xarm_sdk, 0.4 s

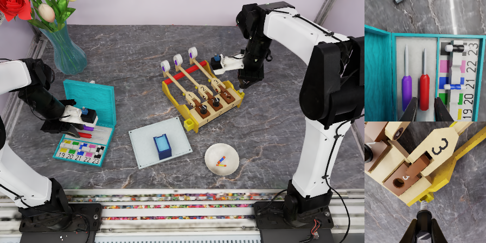R 381 -212 102, 1 -1 -100, 99 -14 1, 16. L 243 304 44, -9 -32 -94, -98 19 3, 21. Camera -120 2 709, 51 -2 -86, -1 -100 1
right.set_servo_cartesian([381.0, -211.5, 101.7, 179.5, 0.3, 81.7])
right.set_gripper_position(147)
left.set_servo_cartesian([243.3, 304.0, 43.5, 178.2, -19.2, -100.3])
left.set_gripper_position(197)

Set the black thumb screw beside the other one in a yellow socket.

right.set_gripper_position(85)
left.set_servo_cartesian([245.6, 303.4, 49.5, 179.8, -19.9, -101.5])
left.set_gripper_position(190)
